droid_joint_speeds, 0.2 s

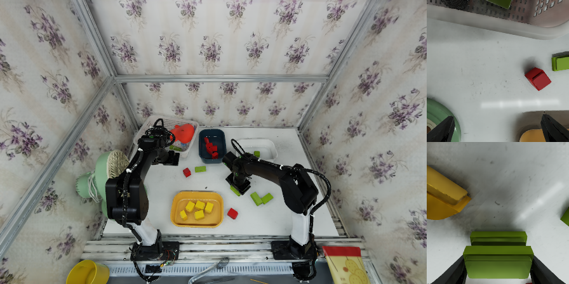R joints 38 115 82 -58 0 86, 278 -72 35, -1 0 -100, -73 -69 0, 63. L joints -3 99 83 -60 1 1, 369 287 141, 26 -1 -97, -5 -100 0, 89. Camera -123 64 889, 64 -1 -77, -1 -100 1

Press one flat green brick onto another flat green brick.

[0.00, -0.01, -0.05, 0.06, 0.02, 0.03, 0.76, 0.00, 0.00, 0.00, 0.00, 0.00, 0.00, 0.00]
